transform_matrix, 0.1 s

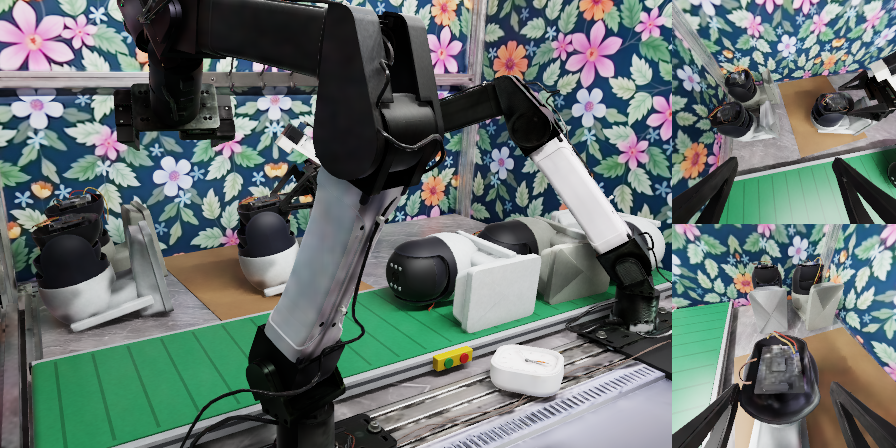R 466 96 176, 23 86 -45, 96 -27 -1, 93. L 333 325 315, 79 -19 -58, -24 -97 0, 96. Camera -436 544 411, 81 -51 -27, -53 -85 1
right matrix: 0.131 0.963 0.234 0.466 0.434 -0.268 0.860 0.096 0.891 -0.011 -0.453 0.176; gripper: 0.093
left matrix: 0.561 -0.237 0.793 0.333 -0.139 -0.972 -0.192 0.325 0.816 -0.002 -0.578 0.315; gripper: 0.096

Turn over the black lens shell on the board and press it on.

right gripper: 0.080
left matrix: 0.562 -0.237 0.793 0.333 -0.138 -0.971 -0.193 0.325 0.816 -0.001 -0.579 0.315
